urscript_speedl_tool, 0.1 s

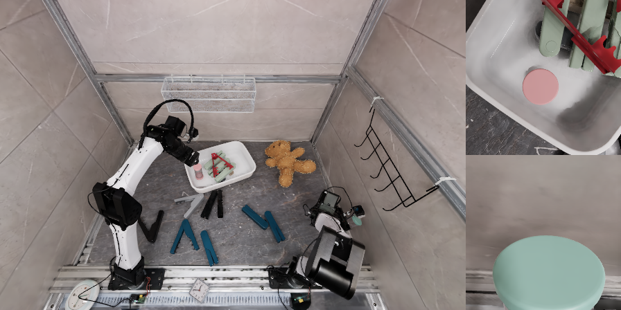R 490 806 303, 84 54 2, 4 -2 -100, 43. L -196 669 552, 22 91 34, 83 0 -55, 91. Camera 884, 1 76 65, 100 -1 0

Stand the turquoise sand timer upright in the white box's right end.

speedl(in_tool([0.000, -0.002, -0.026, 0.00, 0.11, 0.00]), a=5) # right
rq_move(172) # right
speedl(in_tool([0.000, 0.000, 0.000, 0.00, 0.00, 0.00]), a=5) # left
rq_move(0) # left
